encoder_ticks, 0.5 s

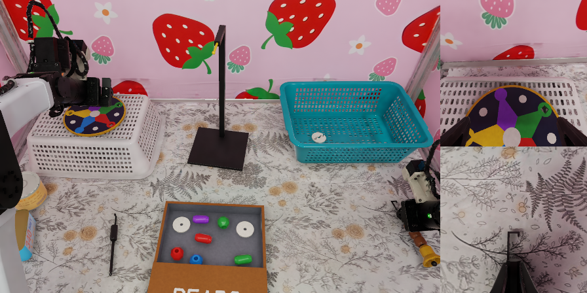R joints -30 96 41 -8 -20 -31, 325 -424 19, 54 8 -83, 12 -99 -2, 14. L joints 4 120 99 -19 5 5, 583 331 171, 77 -3 -64, -5 -100 0, 94. Camera -119 0 714, 69 1 -73, 1 -100 0
1710,3140,2513,1960,1823,1691,14,2092,3414,3173,1833,2101,2102,94

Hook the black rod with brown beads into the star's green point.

1714,3110,2480,1989,1830,1705,0,2092,3414,3173,1833,2101,2102,95
